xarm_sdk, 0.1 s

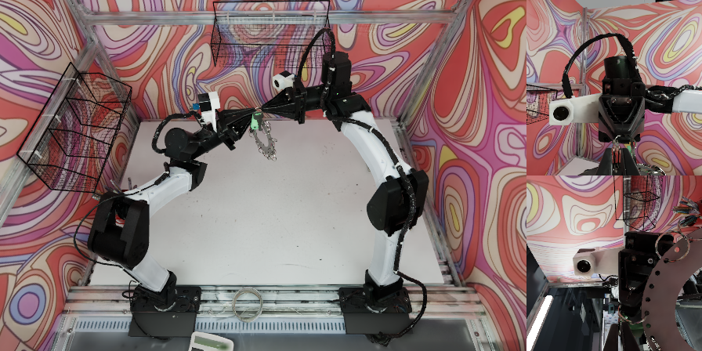R 363 3 430, -24 97 -3, -4 -4 -100, 2. L 355 44 418, 29 -88 39, -96 -29 7, 6. Camera -184 -1 937, 56 2 -83, 1 -100 -2
right.set_servo_cartesian([362.7, 3.3, 430.1, -91.4, 2.8, 13.6])
right.set_gripper_position(15)
left.set_servo_cartesian([355.4, 44.0, 417.8, 9.6, -67.0, 97.8])
left.set_gripper_position(58)

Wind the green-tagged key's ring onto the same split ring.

right.set_servo_cartesian([360.6, 1.8, 434.4, -91.4, 2.0, 12.9])
right.set_gripper_position(0)
left.set_servo_cartesian([353.3, 48.6, 412.8, 8.9, -67.4, 98.0])
left.set_gripper_position(51)
